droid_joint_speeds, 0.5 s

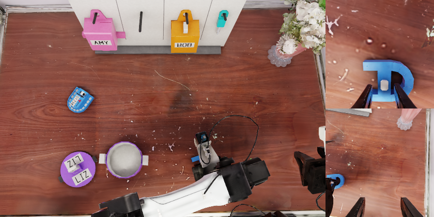R joints -32 49 62 -72 -26 -36, 200 -348 237, 62 10 -78, 15 -99 0, 49. L joints -73 141 125 -75 -15 -90, 179 -134 33, 23 10 -97, 29 -96 -3, 32. Camera 159 2 859, 24 -1 -97, -2 -100 1

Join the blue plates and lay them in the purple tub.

[0.00, 0.00, 0.00, 0.00, 0.00, 0.00, 0.47, 0.01, 0.01, -0.06, 0.07, 0.00, 0.01, 0.66]
